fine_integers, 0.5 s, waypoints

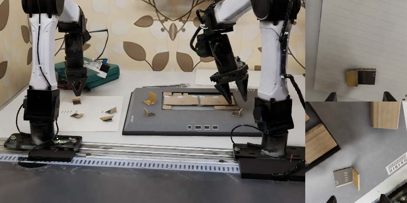R 204 -225 88, -15 -35 -93, -36 -85 38, 43. L 337 303 50, 4 2 -100, -93 -38 -5, 49. Camera -973 -93 534, 93 10 -37, 10 -99 0
20373,-22543,8797,27046,-5503,-1084,4305,33681,30339,4953,-25715,17318,-335,4859

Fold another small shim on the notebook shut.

20376,-22561,8795,27037,-5501,-1076,4348,34838,31173,2521,-25983,17267,-194,2814
